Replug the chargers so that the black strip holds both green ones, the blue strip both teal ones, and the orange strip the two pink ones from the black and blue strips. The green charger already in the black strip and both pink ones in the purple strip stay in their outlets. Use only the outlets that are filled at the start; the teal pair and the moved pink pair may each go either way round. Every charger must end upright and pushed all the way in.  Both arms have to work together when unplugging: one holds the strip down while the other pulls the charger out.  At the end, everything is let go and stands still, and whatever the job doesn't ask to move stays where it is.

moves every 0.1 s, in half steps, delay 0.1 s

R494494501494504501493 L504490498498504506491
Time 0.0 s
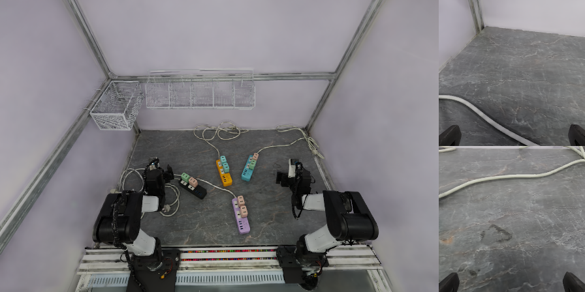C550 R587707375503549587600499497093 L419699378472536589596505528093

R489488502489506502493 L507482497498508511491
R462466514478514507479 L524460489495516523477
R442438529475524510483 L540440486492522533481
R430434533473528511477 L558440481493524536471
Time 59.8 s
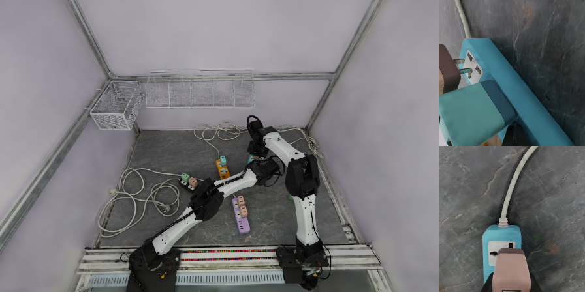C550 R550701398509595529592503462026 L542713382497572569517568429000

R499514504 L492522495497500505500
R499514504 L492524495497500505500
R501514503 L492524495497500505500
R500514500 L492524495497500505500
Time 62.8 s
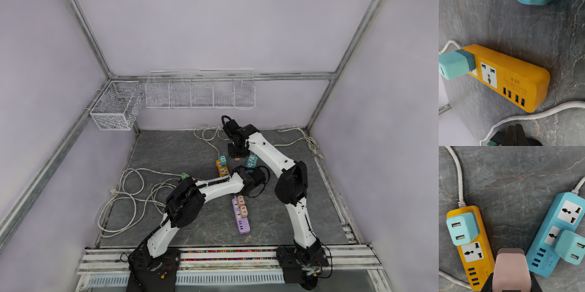C550 R518688385499595531600499506026 L506703359471574561520567428000

R432540477499470502490 L452422483537488488500
R446538484498472503490 L462432489538488486500
R458534487498476503490 L473440494537488488500
R468530491498478503490 L484442499537490488500
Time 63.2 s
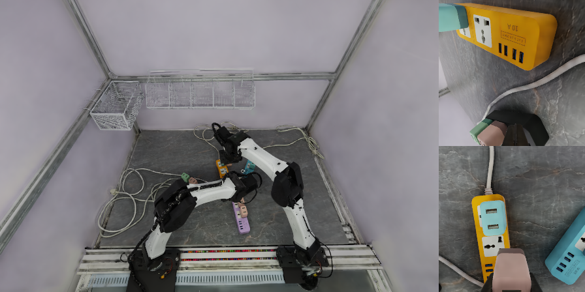C550 R509693382495595531598499519026 L494704354464571560522569431000

R472522491499484502490 L496436507535494487500
R478522493499486502490 L501436510535496487500
R484526495499488502490 L507436514533496486500
R490528493496490502490 L512438515533498486500
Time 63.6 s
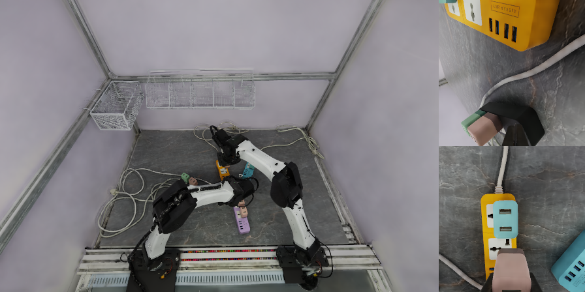C550 R507696381493595531597499525026 L491706352461569561525571434000

R491524496498492503490 L512442515532498488500
R489516498498494503490 L513444513531500489500
R493518500498496503490 L516440515531500489500
R496518499 L518438517529502488500
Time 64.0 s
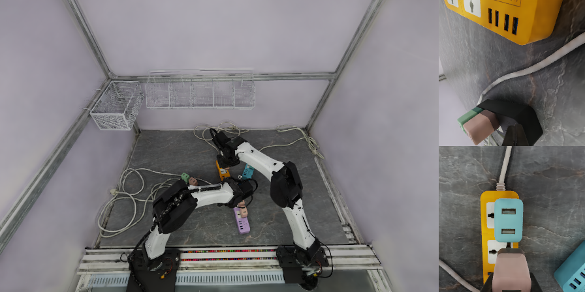C550 R507699381493595531596499527026 L490707351460568561527572436000

R497520498 L520438518528504490500
R496516495 L520438518528504490500
R495510497 L520438518528504490500
R495508497 L520438518528504490500
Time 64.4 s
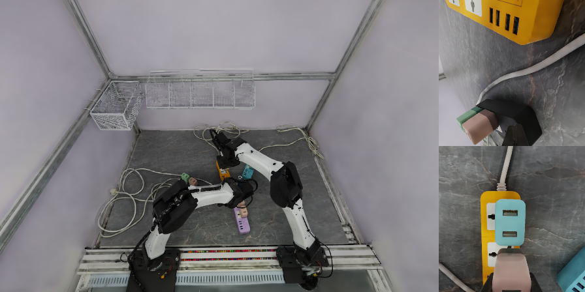C550 R507700381492595531596499528026 L490707352460568562527573438000

R496508495 L515442517524504492500
R496508495 L509450515519502493500
R498506496 L502466511514500497500
R499504497 L500486507507500500500
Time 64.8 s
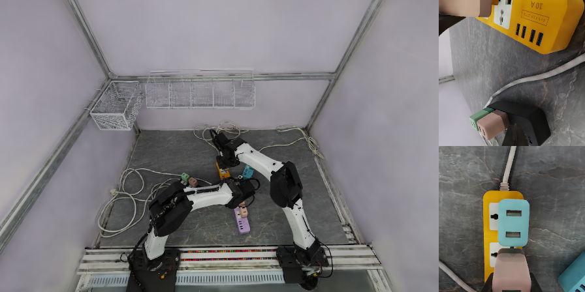C550 R506701381491595530596500528026 L492700353464563569530578444000

L501498503
hold
hold
hold
